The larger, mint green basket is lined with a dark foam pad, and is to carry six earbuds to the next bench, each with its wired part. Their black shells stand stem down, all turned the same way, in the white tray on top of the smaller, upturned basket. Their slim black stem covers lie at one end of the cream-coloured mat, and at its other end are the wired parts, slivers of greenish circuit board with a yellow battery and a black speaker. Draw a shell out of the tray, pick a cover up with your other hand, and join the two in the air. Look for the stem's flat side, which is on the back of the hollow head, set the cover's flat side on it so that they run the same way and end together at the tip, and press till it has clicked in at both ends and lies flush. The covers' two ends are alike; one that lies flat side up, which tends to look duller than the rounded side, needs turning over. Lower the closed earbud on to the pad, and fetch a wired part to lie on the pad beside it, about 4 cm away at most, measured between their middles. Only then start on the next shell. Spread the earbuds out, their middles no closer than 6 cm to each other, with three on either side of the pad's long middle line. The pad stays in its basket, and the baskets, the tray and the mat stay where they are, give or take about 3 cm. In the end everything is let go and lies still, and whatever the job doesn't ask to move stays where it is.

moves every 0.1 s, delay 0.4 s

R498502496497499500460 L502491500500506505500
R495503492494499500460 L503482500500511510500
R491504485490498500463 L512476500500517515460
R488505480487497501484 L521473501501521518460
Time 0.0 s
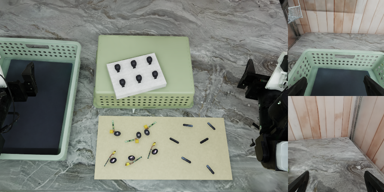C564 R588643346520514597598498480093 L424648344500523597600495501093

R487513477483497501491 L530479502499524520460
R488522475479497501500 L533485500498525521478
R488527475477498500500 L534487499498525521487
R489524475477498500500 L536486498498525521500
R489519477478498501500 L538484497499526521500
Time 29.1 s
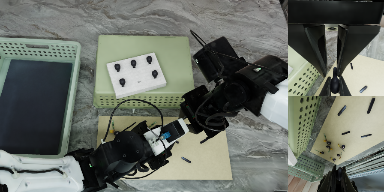C564 R528647303462592499551520416018 L529647300580528553550518415014

R508490500 L485498493
R513488503499502498515 L470496497499495500490
R520489507500505495515 L458499502496491502490
R522493508501506493508 L458507505494490506490
R521500511501510489500 L454523510489487511490
R520507513502514486500 L451536515486485515490
R521511516502518483500 L445542517483484518490
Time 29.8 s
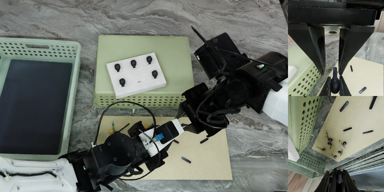C564 R527644303460591499550521416029 L526640299582520554551516416014

R522512518503520482500 L443545517481483519490
R521512519503521481500 L442549515480483520490
R521511521504522481500 L442554514479483520490
R518506518505517485500 L455559507480488521490
R519506519505517485500 L455561506479488521490
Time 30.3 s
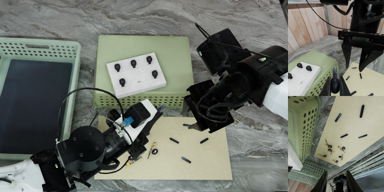C564 R532646306470595500540513409033 L512627307574512566565508425014

R519506519506518485500 L452560506479487520490
R519506519505517485500 L444555510478485519490
R518505516505515486500 L441553511478483517490
R517502515505513487500 L442555509477484517490
R516500513505510489500 L444556507476485517490
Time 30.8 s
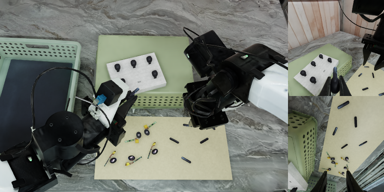C564 R534650310484599504524507403033 L498626314563520575576503435014

R515498510505507491500 L445554506475485516490
R515497508505505492500 L447551505475486515490
R514497507504503493500 L449547504476488513490
R513497506504502493500 L450543504477488511490
R513497506504502494500 L451542502477489510490
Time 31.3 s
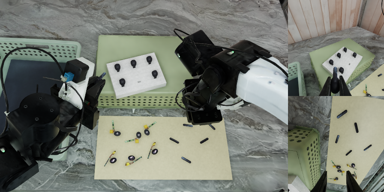C564 R536653313493600505512506401033 L479628324545528585588499453014

R512497505504502494500 L453544501477490509490
R509497504503502496500 L454545501477490508490
R507497502502501497500 L456548500476490508490
R504497501 L458554499475490507490
R502497500 L459557498475490507490
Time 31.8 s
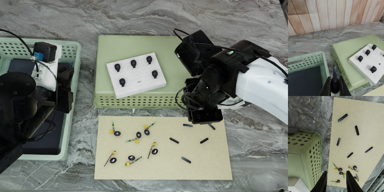C564 R537653314496600507511508401033 L463630331529537588595498469014

R500498500 L460558497475490506490
R499498500 L462559497476490505490
R499498500 L464558497477490504490
L465558496479490503490
L466556497480490503490
